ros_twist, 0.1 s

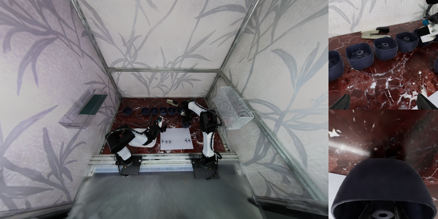R 346 -196 64, -19 -9 -98, 36 -93 1, 25. L 310 47 123, 88 -38 -28, -40 -92 0, 80. Camera -140 32 867, 63 0 -78, 3 -100 2

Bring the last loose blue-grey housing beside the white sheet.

right_twist: {linear: {x: 0.032, y: 0.252, z: 0.001}, angular: {x: -0.05, y: -0.02, z: -1.58}}
right_gripper: {position: 0.018}
left_twist: {linear: {x: -0.082, y: -0.161, z: -0.046}, angular: {x: -0.10, y: -0.07, z: -0.38}}
left_gripper: {position: 0.079}
